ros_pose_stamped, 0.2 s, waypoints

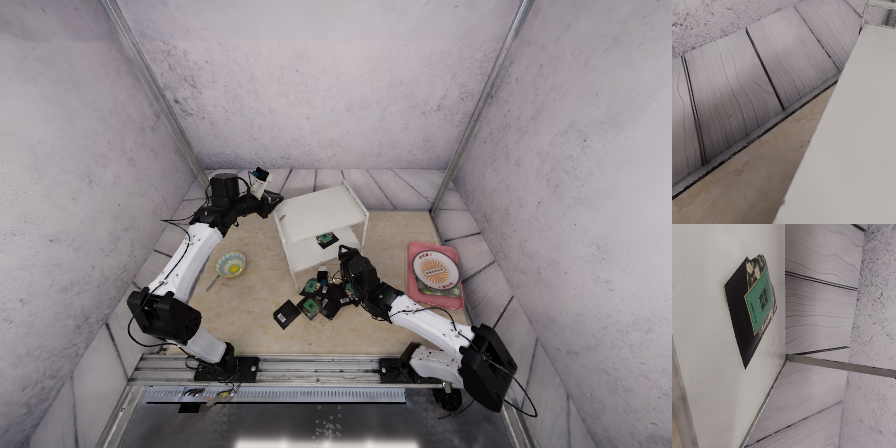R 312 -80 233, 89 35 -29, 28 10 96, 50. L 450 143 372, 69 -64 -35, -68 -74 0, 12. Camera -129 -63 893, 66 1 -75, 1 -100 0
right_pose: {position: {x: 0.3123, y: -0.0801, z: 0.2327}, orientation: {x: 0.454, y: 0.664, z: 0.493, w: 0.331}}
right_gripper: {position: 0.0502}
left_pose: {position: {x: 0.4503, y: 0.1431, z: 0.3720}, orientation: {x: 0.766, y: -0.298, z: 0.530, w: 0.208}}
left_gripper: {position: 0.0123}

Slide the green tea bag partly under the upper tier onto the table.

right_pose: {position: {x: 0.3224, y: -0.0733, z: 0.2331}, orientation: {x: 0.443, y: 0.671, z: 0.492, w: 0.333}}
left_pose: {position: {x: 0.4455, y: 0.1447, z: 0.3425}, orientation: {x: 0.795, y: -0.291, z: 0.488, w: 0.214}}
left_gripper: {position: 0.0121}
